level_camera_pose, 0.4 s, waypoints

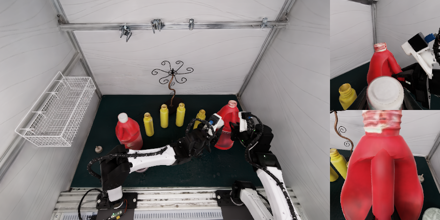R 348 629 435, -17 34 93, 98 3 17, 14. L 240 559 386, 72 1 69, 69 1 -72, 47. Camera 880, 0 76 64, 100 0 0
R587657359483534593598503517014 L560640347572501569569501428047

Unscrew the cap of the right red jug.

R585652356451512587587494549000 L562638348573499568568499427042
